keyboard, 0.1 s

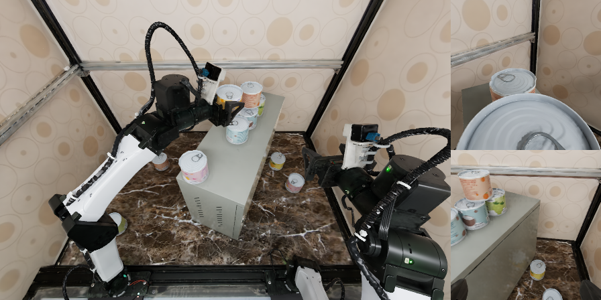R 247 342 287, -11 22 97, 99 1 11, 97. L 17 314 458, 77 11 63, 64 -1 -77, 74. Camera 799, 0 77 64, 100 0 0

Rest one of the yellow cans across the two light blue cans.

L> d5 f1 s1 x15
